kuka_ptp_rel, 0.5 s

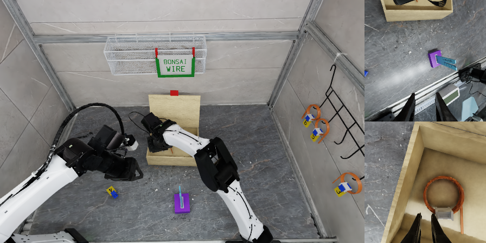R joints 42 135 114 -46 5 25, 424 54 63, 35 18 -92, 28 -96 -9, 17. L joints -35 72 70 -65 17 -28, 201 100 224, 14 -46 -88, -22 -88 43, 29. Camera -129 -58 885, 65 0 -76, -1 -100 -1

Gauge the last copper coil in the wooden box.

R: PTP_REL {A1 -0.14, A2 3.10, A3 1.35, A4 2.11, A5 -0.04, A6 -0.35}
R: GRIP(16.1)
L: GRIP(29.9)
